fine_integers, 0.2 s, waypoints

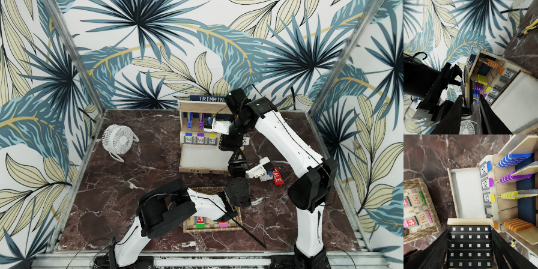R 390 -50 207, 23 30 -93, 96 -22 16, 66. L 336 -96 210, 100 -5 8, 5 -35 -94, 26. Camera -115 58 879, 62 -2 -78, -1 -100 2
39026,-5017,20741,-23197,-19038,-5640,6561,33641,-9554,20988,-13802,10183,-15447,2599

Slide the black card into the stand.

39104,-5040,20761,-23163,-19156,-5565,5500,34096,-9074,21191,-13882,10086,-15526,2568
